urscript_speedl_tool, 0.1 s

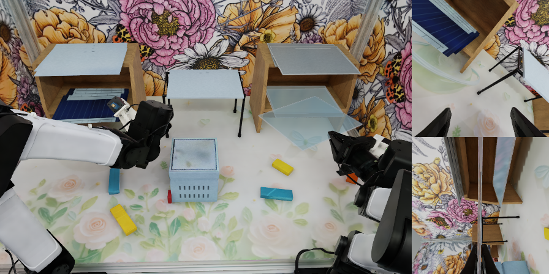R 335 477 551, -32 4 95, -2 100 -4, 3. L -157 500 614, -20 38 90, 74 -54 39, 73. Camera 664, 1 66 75, 100 -2 0

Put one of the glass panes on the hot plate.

speedl(in_tool([-0.113, -0.013, 0.017, 0.00, -0.50, 0.02]), a=5) # right
rq_move(255) # right
speedl(in_tool([-0.035, -0.108, 0.010, 0.10, -0.15, 0.38]), a=5) # left
rq_move(37) # left
